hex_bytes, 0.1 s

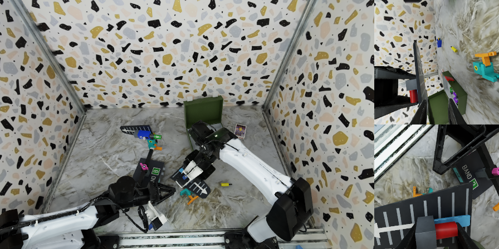R 14 684 319, -41 91 -9, -69 -24 69, 47. L -60 716 267, 92 29 27, -31 95 4, 24. Camera 884, 0 77 64, 100 0 0

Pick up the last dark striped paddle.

8008008008008008009C580180B8038007F67FFC0E
